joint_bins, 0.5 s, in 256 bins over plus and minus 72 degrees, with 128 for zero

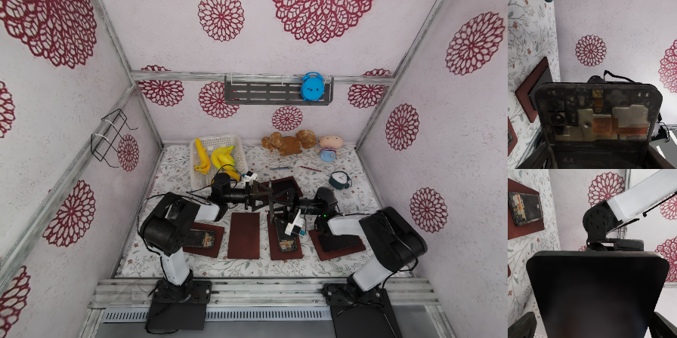R joints 25 96 32 63 -63 -87, 254 -13 193, 2 100 -2, 3 2 100, 91. L joints -24 102 42 56 65 -89, 292 5 193, 0 -100 -2, 3 -2 100, 73. Camera -135 67 876, 64 -1 -77, 1 -100 2

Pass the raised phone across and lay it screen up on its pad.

128 128 128 128 128 128 255 128 128 128 128 128 128 88
